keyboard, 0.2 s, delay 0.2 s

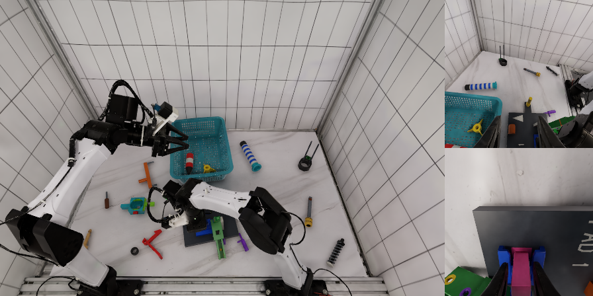R -90 831 328, 1 100 -1, -21 1 98, 27. L -114 512 459, 92 37 13, 18 -12 -98, 37. Camera 886, 0 76 65, 100 0 0

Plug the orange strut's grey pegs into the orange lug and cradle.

R> a1 r16 L> a9 f21 w17 k5 q5 j3
